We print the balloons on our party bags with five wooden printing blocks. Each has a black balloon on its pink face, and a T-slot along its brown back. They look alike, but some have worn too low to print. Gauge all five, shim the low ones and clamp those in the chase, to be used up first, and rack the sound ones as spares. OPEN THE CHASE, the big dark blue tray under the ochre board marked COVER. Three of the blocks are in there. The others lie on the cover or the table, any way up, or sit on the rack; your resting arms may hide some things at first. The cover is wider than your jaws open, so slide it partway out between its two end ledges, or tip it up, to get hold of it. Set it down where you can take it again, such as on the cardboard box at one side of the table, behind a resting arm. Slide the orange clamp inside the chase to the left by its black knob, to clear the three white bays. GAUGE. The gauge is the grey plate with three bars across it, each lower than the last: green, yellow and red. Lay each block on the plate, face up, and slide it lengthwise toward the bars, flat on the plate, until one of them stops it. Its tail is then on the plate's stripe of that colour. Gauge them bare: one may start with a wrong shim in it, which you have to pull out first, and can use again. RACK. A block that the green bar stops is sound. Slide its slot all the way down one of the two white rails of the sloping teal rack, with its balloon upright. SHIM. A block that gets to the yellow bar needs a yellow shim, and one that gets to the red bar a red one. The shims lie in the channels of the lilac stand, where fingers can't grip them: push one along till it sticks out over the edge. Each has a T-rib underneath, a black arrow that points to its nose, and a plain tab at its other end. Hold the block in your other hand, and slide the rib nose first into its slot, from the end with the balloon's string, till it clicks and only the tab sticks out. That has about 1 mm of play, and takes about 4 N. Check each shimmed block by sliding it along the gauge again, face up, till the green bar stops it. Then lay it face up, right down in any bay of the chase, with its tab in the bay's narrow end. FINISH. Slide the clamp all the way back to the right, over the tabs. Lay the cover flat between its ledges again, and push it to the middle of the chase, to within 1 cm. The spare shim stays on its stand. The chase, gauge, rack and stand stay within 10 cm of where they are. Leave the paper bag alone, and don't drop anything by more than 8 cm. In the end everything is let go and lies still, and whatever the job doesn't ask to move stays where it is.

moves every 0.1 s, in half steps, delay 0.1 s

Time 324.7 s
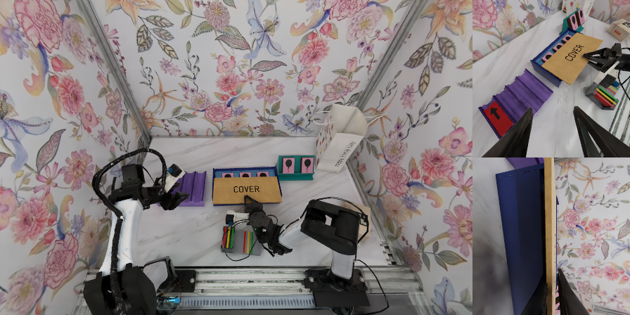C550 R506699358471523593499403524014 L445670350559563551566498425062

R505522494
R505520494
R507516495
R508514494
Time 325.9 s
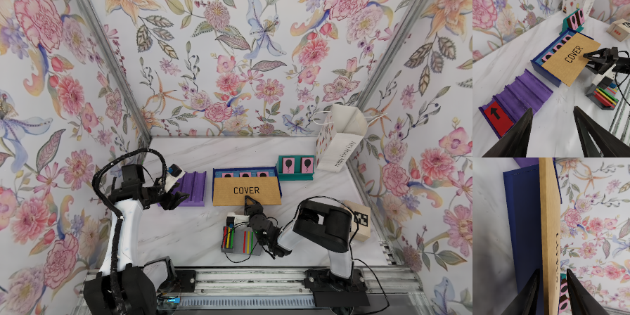C550 R506702357471522593500403523040 L445670350559563551566498425062

R499506499
R499504499
R500504500
R500504500
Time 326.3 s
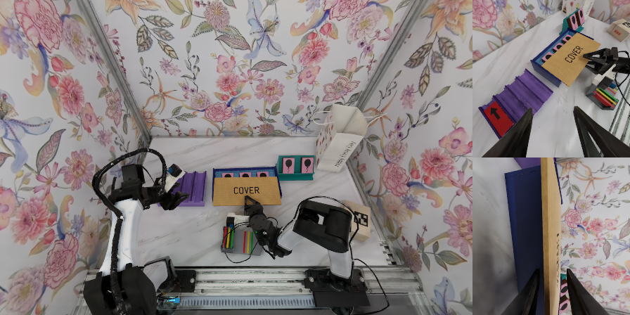C550 R506703357471523593499403524040 L445670350559563551566498425062

hold
hold
hold
hold
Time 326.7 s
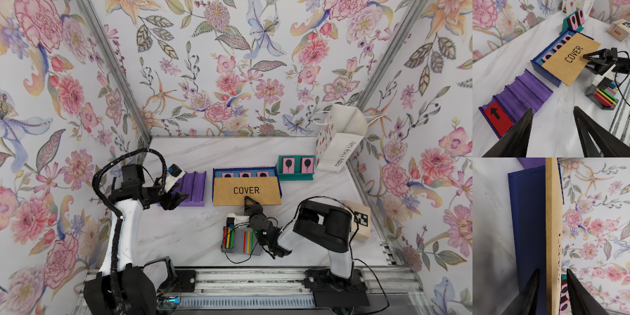C550 R506703357471524593498403524040 L445670350559563551566498425062

hold
R505496488
R509492476
R517488458
R521476448
R522464450503506508500
R522462455505508510500
